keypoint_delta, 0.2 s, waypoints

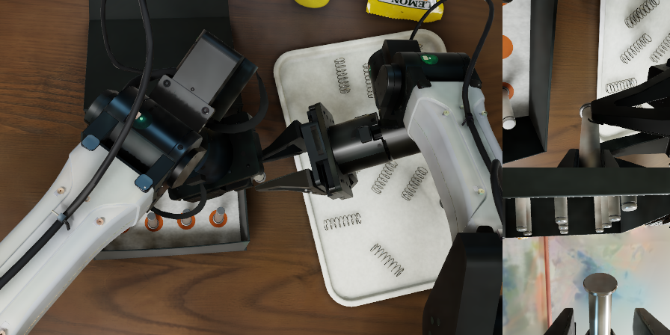R 91 726 176, -87 45 -20, 20 -4 -98, 29. L 66 705 173, 48 88 7, 86 -48 19, 10. Camera 872, 10 96 24, 99 -11 0

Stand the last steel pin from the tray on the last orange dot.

R538485507507515508509517499 L500496506480512502496500506
